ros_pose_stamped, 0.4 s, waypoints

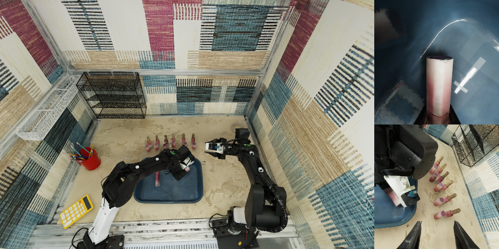R 328 -229 206, 47 77 -43, 83 -22 51, 43. L 287 -75 17, 9 -16 -98, -87 -49 0, 24. Camera -116 -48 911, 65 -10 -75, -14 -99 2
right_pose: {position: {x: 0.3275, y: -0.2290, z: 0.2057}, orientation: {x: -0.581, y: -0.614, z: -0.523, w: 0.110}}
right_gripper: {position: 0.0431}
left_pose: {position: {x: 0.2873, y: -0.0753, z: 0.0167}, orientation: {x: 0.859, y: -0.504, z: 0.080, w: 0.048}}
left_gripper: {position: 0.0239}

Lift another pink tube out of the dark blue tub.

right_gripper: {position: 0.0437}
left_pose: {position: {x: 0.2836, y: -0.0701, z: 0.0697}, orientation: {x: 0.847, y: -0.514, z: 0.131, w: 0.026}}
left_gripper: {position: 0.0000}
